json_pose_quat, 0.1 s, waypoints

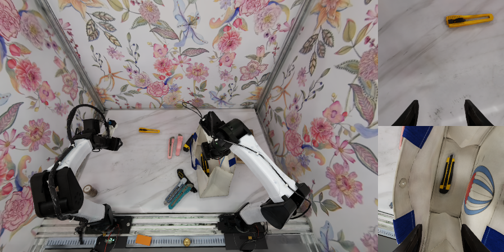R 224 -157 253, 26 10 -96, 27 -96 -3, 53. L 369 337 127, 53 -14 -83, -23 -97 1, 60. Camera -138 -58 873, 64 -1 -77, -1 -100 0
{"right": {"position": [0.224, -0.157, 0.253], "rotation": [0.034, -0.981, -0.133, -0.140], "gripper": 0.053}, "left": {"position": [0.369, 0.337, 0.127], "rotation": [0.040, 0.951, -0.111, 0.285], "gripper": 0.060}}

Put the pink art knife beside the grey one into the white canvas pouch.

{"right": {"position": [0.241, -0.136, 0.284], "rotation": [0.041, -0.958, -0.139, -0.246]}, "left": {"position": [0.369, 0.337, 0.126], "rotation": [0.041, 0.952, -0.115, 0.281], "gripper": 0.059}}
